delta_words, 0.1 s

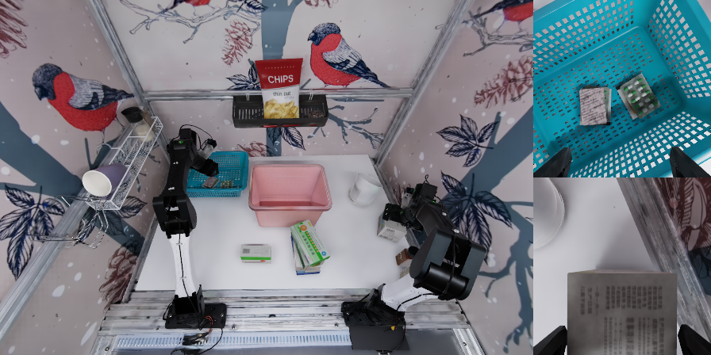R 535 791 448, 17 91 39, 92 -1 -38, 86. L -263 718 662, 21 89 41, 88 1 -47, 77. Camera 886, 0 76 65, 100 0 0

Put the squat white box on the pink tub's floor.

R left 1 down 16 near 1 tipnear 1 cw 1 tipleft 1 open 1 L right 0 close 1
